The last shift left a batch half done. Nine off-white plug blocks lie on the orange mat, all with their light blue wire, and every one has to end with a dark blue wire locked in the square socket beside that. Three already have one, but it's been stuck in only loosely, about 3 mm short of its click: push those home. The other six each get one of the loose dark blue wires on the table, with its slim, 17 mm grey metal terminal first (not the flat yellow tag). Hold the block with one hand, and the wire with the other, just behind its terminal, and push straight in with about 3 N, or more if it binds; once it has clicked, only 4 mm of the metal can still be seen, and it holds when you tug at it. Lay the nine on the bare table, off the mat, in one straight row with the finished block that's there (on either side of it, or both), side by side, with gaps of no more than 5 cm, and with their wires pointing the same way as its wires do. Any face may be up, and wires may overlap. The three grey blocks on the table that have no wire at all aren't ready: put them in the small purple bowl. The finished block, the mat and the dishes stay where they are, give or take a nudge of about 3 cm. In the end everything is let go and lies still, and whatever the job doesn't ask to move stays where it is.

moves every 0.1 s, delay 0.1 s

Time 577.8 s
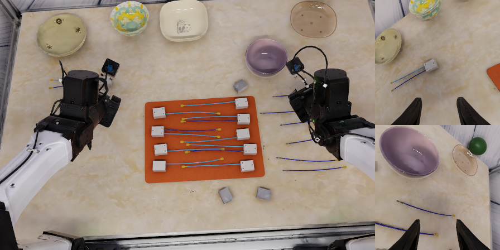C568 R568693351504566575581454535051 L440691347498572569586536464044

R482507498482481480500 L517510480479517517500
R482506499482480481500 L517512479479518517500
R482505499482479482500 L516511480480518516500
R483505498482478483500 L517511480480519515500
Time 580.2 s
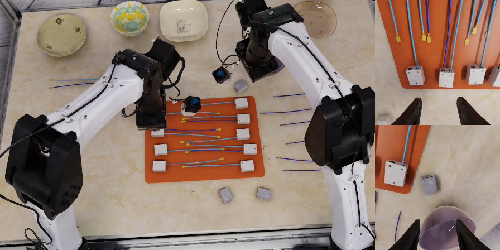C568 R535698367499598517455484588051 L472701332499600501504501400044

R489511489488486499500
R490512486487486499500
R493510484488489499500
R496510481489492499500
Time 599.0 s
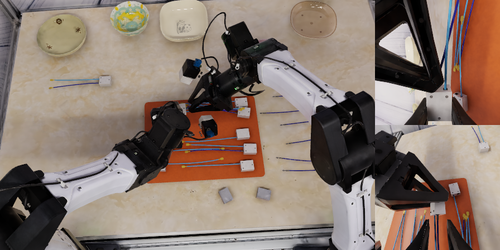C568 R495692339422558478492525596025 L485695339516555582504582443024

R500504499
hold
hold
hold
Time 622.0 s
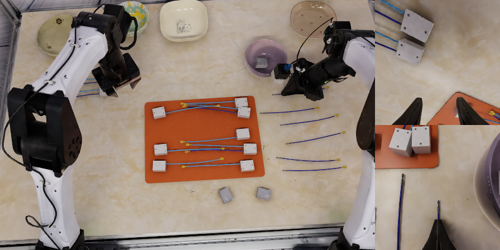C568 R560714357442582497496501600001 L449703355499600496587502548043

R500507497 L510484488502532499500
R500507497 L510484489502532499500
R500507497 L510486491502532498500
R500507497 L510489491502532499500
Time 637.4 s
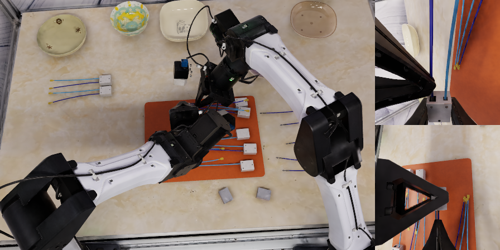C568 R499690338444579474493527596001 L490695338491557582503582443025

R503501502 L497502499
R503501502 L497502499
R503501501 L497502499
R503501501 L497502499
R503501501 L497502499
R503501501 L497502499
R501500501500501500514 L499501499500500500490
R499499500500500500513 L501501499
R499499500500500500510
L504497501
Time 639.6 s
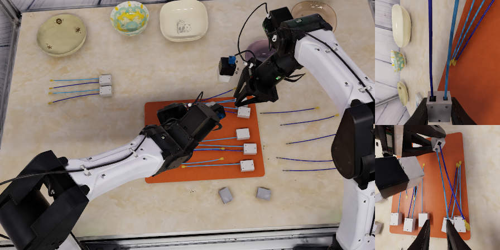C568 R525691341442579481496520598023 L484698339490565575529574439025

R539518505512500498500 L490489502497486481490
R538518505512500498500 L490487503498486481490
R536517505512500497500 L491488503498486482490
R536518506512500497500 L491488503498486482490
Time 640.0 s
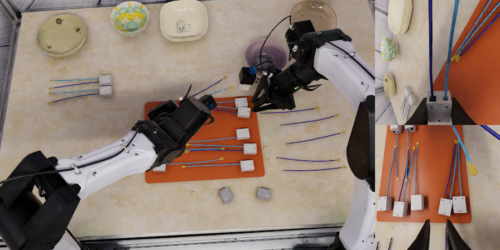C568 R537699341442580487497515599023 L480698339490570571547566441024

R537519505512500497500 L490488503497485482490
R537519505511500497500 L491487503497486482490
R527509505510500497500 L490486504497483481490
R515500504508499497500 L490485505497481479490
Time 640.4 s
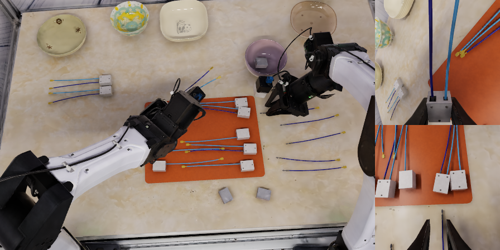C568 R547708342441581493499508600023 L476699339490575566563556446024

R507496502505499497500 L489484506497479478490
R504494500503499498500 L489483506497478477490
R503494498502500498500 L489482507497477477490
R503494498502500498500 L489482506497477478490
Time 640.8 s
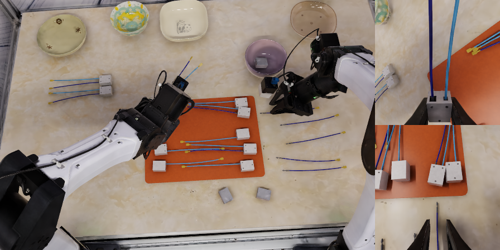C568 R549709343441581496498504600023 L471700339490580559581541458024

R503495498 L489482506496476478490
R503496498 L489483506496476479490
R502499499 L489483506496476480490
R501501498 L489484505496476481490
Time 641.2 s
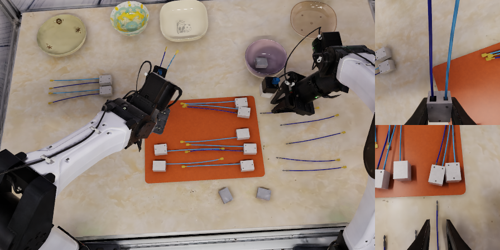C568 R550707343443582498498502600023 L466700340491585552594524477024

L488485505496475482490
L488485505496475482490
L487486505495474483490
L487488504495474484490
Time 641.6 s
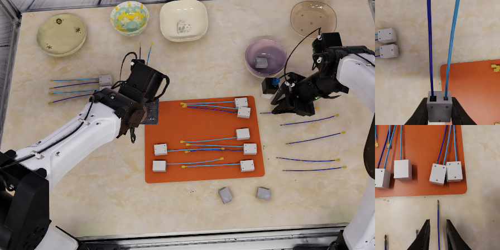C568 R550707343443582497498502600023 L461699341493589545600508500024

L487489504494474485490
L486492503494474486490
L486494503493474487490
L485497502492473488490
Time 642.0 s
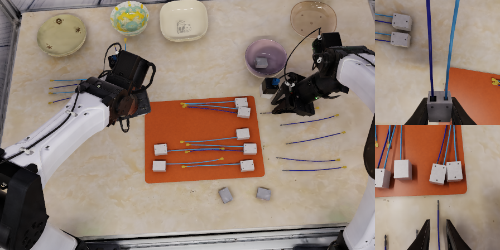C568 R550707343443582497498502600023 L456697342495592539597494525024

L485497502492473488490
L485497502492473489490
L485496502492473490490
L485496502492473490490
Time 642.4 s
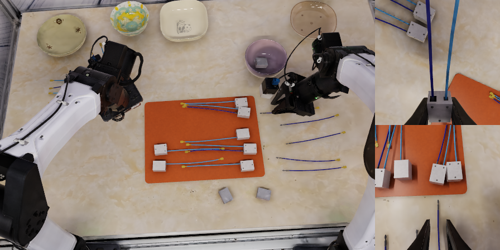C568 R550707343443582497498502600023 L451697343497595531585487550024

L485496501491472491490
L484497500491472492490
L484497500491472493490
L484497499491472493490
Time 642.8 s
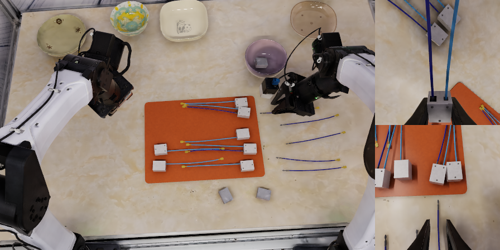C568 R550707343443582497498502600023 L447697344498597523567484572024

L483497498491472494490
L483497498490471494490
L483497498490471495490
L483497497490471496490
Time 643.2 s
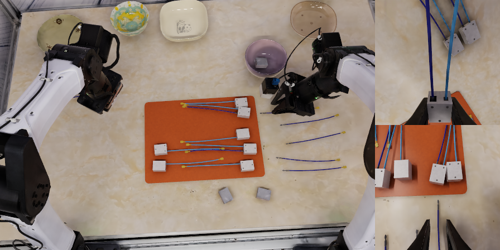C568 R550707343443582497498502600023 L442697345499599516544486589024

L483497496489471497490
L483497495489471497490
L482497495489471498490
L482498494488471498490
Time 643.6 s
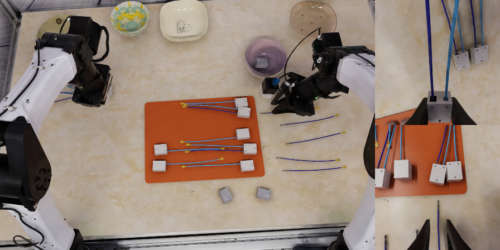C568 R550707343443582497498502600023 L437697346500600508517492598024

L489512493490480499490
L496527491493489499490
L501536490494497500490
L502535493496500500490
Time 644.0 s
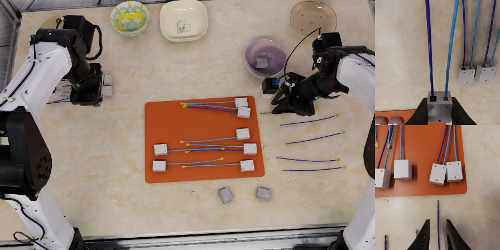C568 R550707343443582497498502600023 L433701346501600501499499600024

L502529502
L501523505
L501516505
L500514504
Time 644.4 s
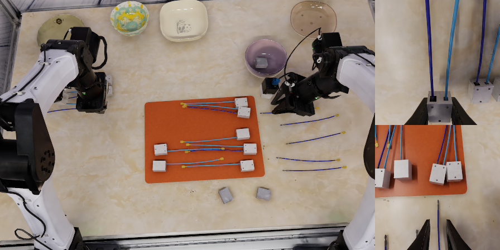C568 R550707343443582497498502600023 L434710346501600500499500600024

L500511504
L500510504
L500508505
L501504508
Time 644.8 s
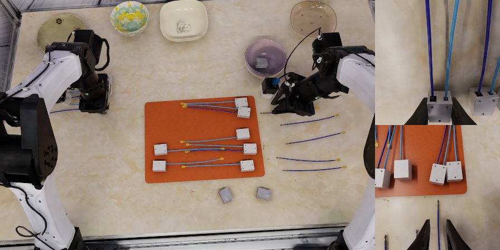C568 R550707343443582497498502600023 L434714347501600499499501600024

L501501510
L501501509
L501502506
L500501503
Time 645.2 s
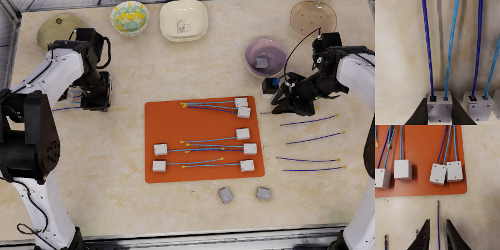C568 R550707343443582497498502600023 L434715350501600499499501600024

hold
hold
hold
R499503502500502500500 L500500501499500500514
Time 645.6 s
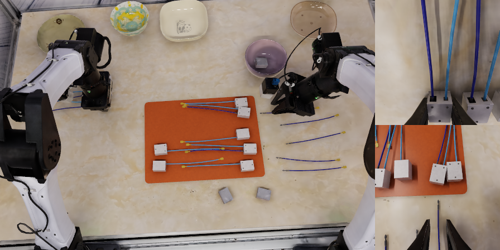C568 R550707343443582497498502600023 L434716350501600499499501600024

R498505503500503500500 L500500500499500500509
R499511503 L500500498499500500507
R499515504 L500500497
R499515504 L500494497
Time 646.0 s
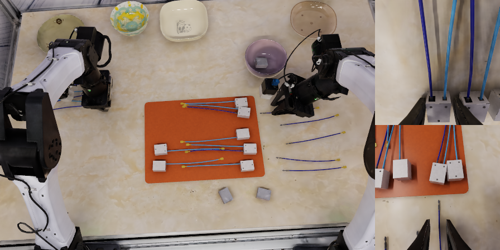C568 R550708342443582498500503600023 L434716351501600500499500600033

R499516504 L500488497
R499515504 L500480498
R499516503 L500473499
R499517502 L500464498
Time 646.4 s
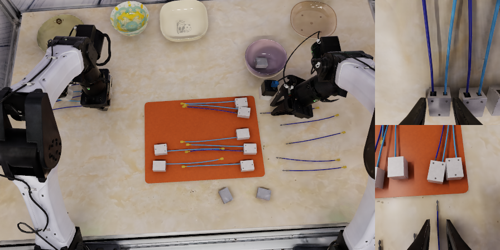C568 R550710343443582500501501600023 L434714351501600499499501600033

R499518501 L500457497
R499519500 L503464492501508500500
R499520500 L507472488501517500500
R499518500 L510479485501524500500
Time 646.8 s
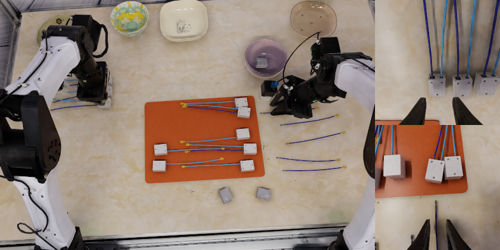C568 R550711343443582501501500600023 L434706352501600498501502600033

R499516500 L512485484501528500500
R499514500 L513488483500530500508
R499514500 L513489483501530500508
R499514500497501500477 L513488485502531500505
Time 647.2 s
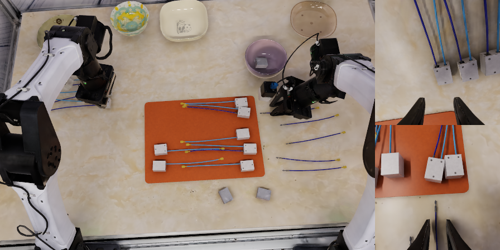C568 R550712344443582501501500600023 L437704348500600497525503597038

R499512499498500500477 L513488485502531500500
R499506500499500500492 L513487488503531499500
R500505500 L512488488503531499500
R500505500 L512488488503531499500
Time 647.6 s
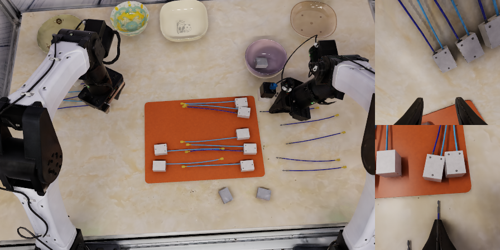C568 R550714344443582500501501600001 L441703344500600496552504585040

R500505499 L512488488503531499500
R500505499 L513488489504531499500
R500505499 L513489488504531499500
R500505499 L513489489504531499500
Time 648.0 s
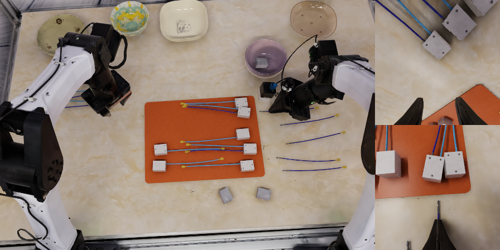C568 R550714344442582500501501600001 L445702341499600495574504567040

R501505499 L513489490504531499500
R501504499 L513489491504531498500
R500504499 L513489490504531498500
R500504499 L513489490504531498500
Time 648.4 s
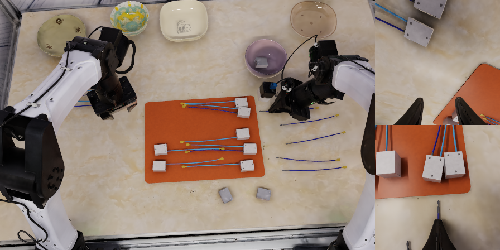C568 R550714344442581500501501600001 L448701337499600495590503543040

R501504499 L513489490504531498500
R501504499 L513491490504531498500
R500504499 L513492490504531498500
R500504499 L513495490504531498500
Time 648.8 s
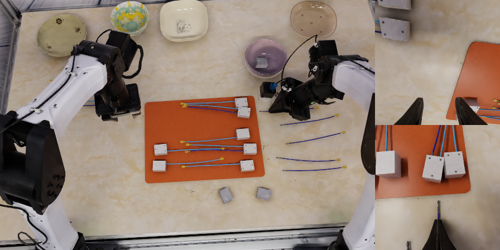C568 R550714344442581500501501600001 L452701334498600495599502515040

R500504499 L514496491504531498500
R500504499 L514497492505531498500
R501504499 L514497492505531497500
R501504499 L514497493505531497500
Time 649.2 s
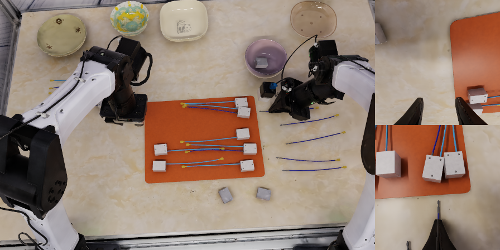C568 R550714344442581500501501600001 L456702330497600494599502486040

R500504499 L514497493505531497500
R500504499 L514498494505531497500
R501504499 L514498493505531497500
R500504499 L514498493506531497500
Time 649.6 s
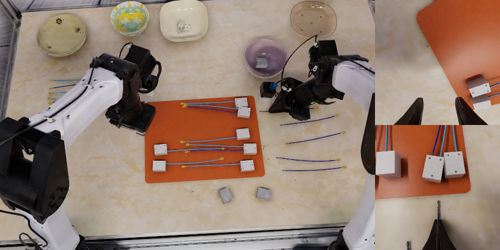C568 R550714344442581500501501600001 L459704327497600494591500459040

R500504499 L515497493506531497500
R500504499 L515497494506531497500
R501504499 L515497495505531496500
R501504499 L514498494505531496500
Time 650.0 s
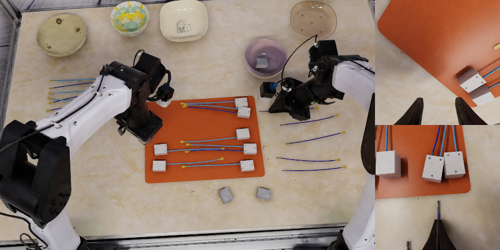C568 R550714344442581500501501600001 L464705324496600494575499434040

R500504499 L513498493505531497500
R500504499 L515498493505531496500
R500504499 L515498493505531496500
R501504499 L514498494505529496500
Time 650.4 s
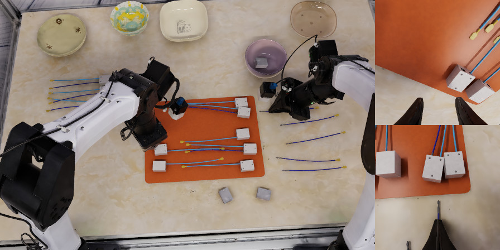C568 R550714344442581500501501600001 L467707321496600495553498415040

R501504499 L513497495505526496500
R501504499 L512496496505523496500
R500505499 L508495499504516496500
R500504499 L508495499504514497500
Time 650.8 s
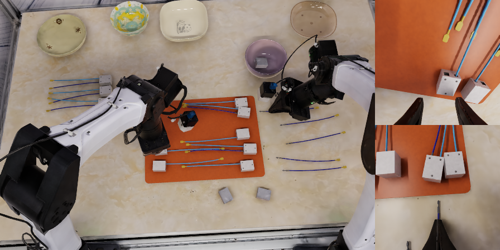C568 R550714344442581500501501600001 L470709319496600496532497405040

R501504499 L508495498504514497500
R501504499 L510496496504516497500
R500504499 L509497497504516497500
R500504499 L506496498504511497500
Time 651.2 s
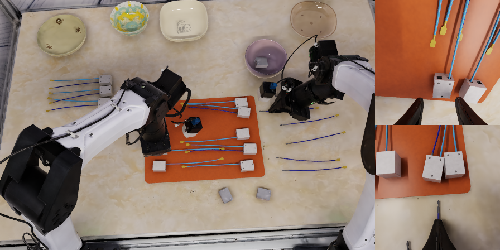C568 R550714344442581500501501600001 L472709318496600496519497402040

R500504499 L504495500504507497500
R501504499 L503495501504504497500
R501504499 L503494502504503497500
R501504499 L503494501504503497500
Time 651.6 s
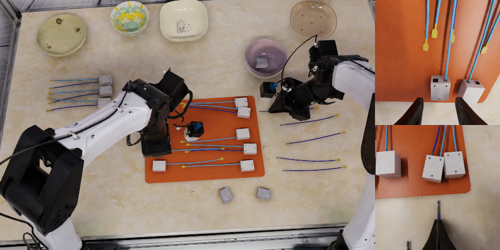C568 R550714344442581500501501600001 L473709317496600496513497401040

R501504499 L503494501504502497500
R500504499 L503494501503502497500
R500504499 L503496502502501498500
R501504499 L502499501
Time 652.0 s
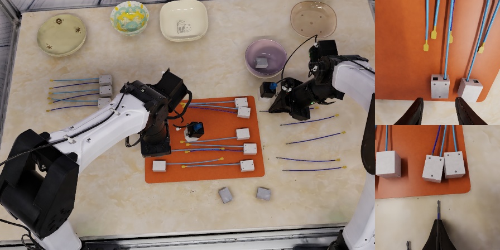C568 R550714344442581500501501600001 L473708318498600499511499401040

R501504499
R501504499
R500504499
R500504499
R501500499 L500509500500501500500
R501496499 L499516500
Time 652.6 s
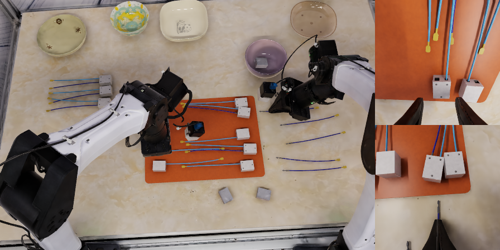C568 R550714344442581500501501600001 L474708318499600500511500401040

R501494499 L500519500
R500491499 L501519502
R501487499 L502517503
R500483499 L501517502
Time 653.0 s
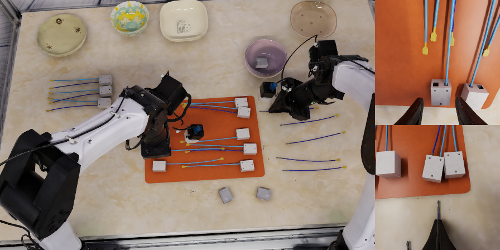C568 R550714344442582500501501600001 L473711318499600501510501401040

R501478499 L500516500
R501474501 L499514500
R501469502 L499512500
R501464503 L499510499
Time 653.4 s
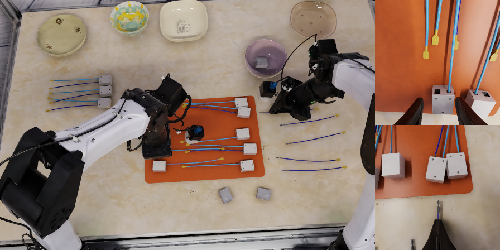C568 R550713343443582497501504600001 L474713318500600502510502401040

R501467503 L499509499
R500470502503500499500 L498509498497501502500
R500474501503500499500 L498509498497500502500
R501474502504500499500 L499507499
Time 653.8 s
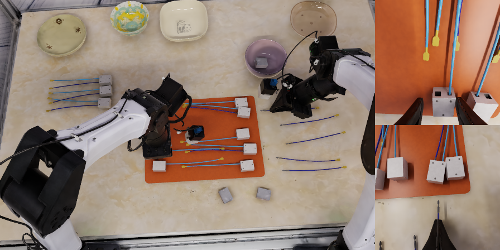C568 R550711343443582496501506600001 L474714318499600501510501400040

R501474504505500499500 L500503500499500501479
R501474505505500500500 L500500501500500500479
R501476505505500500500 L500500500499500500488
R500483504504500500500 L500500500499500500495
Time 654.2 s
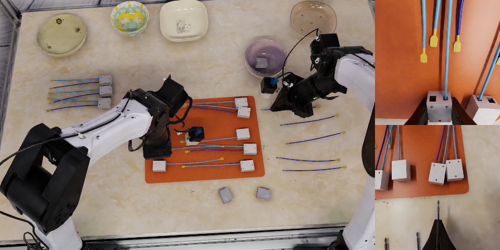C568 R550707343443582497501504600001 L473715318499600500509500400025

R500493500 L500500500500500500495
L500500499499500500495
R500503499 L500500499499500500476
R500503499
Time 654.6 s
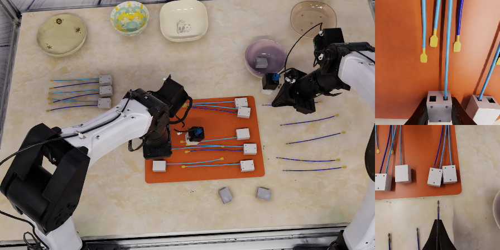C568 R550704344443582499501502600001 L473715318499600500509500400025

R500503500 L500492499
R500503500 L500485499
R500502500 L500474499
R500503500 L501464500
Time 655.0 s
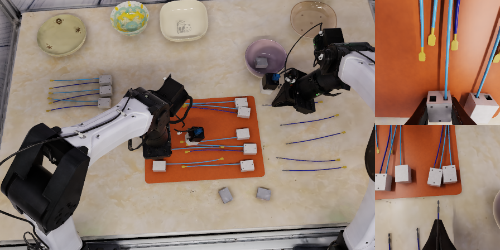C568 R550704344443582499501502600001 L473714318498600499509499400024

R492498499498500500500 L502454503505500499490
R484494499496499500500 L502446505509500499490
R482493499496499500500 L501450504510500499490
R477489500495499500500 L502463508516500500490
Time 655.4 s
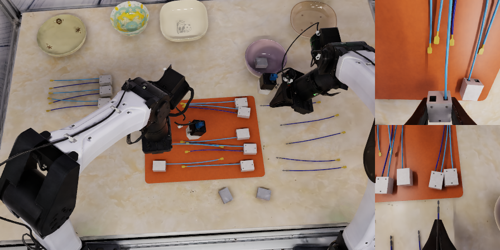C568 R547702343443582498500503600001 L474705319498600501509501400024

R476490498494499501500 L501477511520499501490
R473489497492499501500 L502485515525498502490
R471490496491499501500 L503488520528497501490
R470491495490500501500 L506487526531497499490
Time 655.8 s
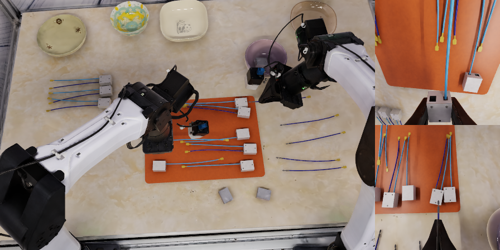C568 R539697344443582495497504600001 L475700320496599514505515401024

R470491494489500501500 L508484530532497498490
R470491494489500501500 L509482531534496497490
R470490495489500501500 L510480532534496497490
R469490494489500502500 L510479531535496496490
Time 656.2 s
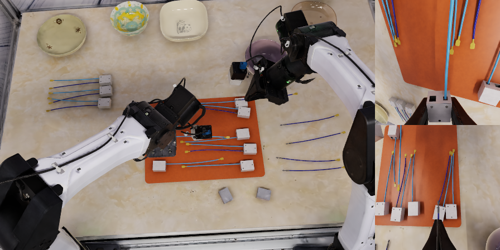C568 R529692343444582489495509599001 L477701323492593536502536407024

R469490493488500502500 L510478532535496495490
R469490493488499502500 L510476532536496495490
R469490493488499502500 L511473532536496494490
R469490493488499502500 L512471532537497494490
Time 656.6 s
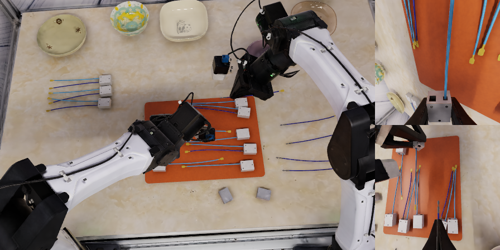C568 R520687343444582484493515599001 L478702328490581557500558418024

R469490491488500502500 L512471532537497494490
R472501490489500502500 L512471526529497494490
R477511489491501501500 L511473521521497494490
R482517490492501501500 L510477515515496495490
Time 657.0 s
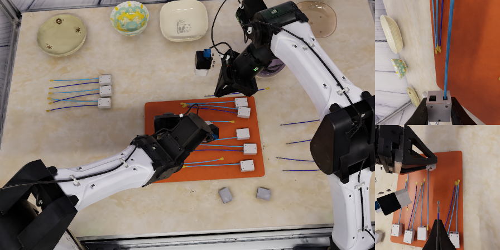C568 R511684342444580478491520598001 L481700334491565575499576435024

R485519493494502501500 L507482511511497496490
R486518497496502502500 L507484509509497496490
R487516499497501502500 L507483509508497495490
R487512501499501503500 L507482509508497495490
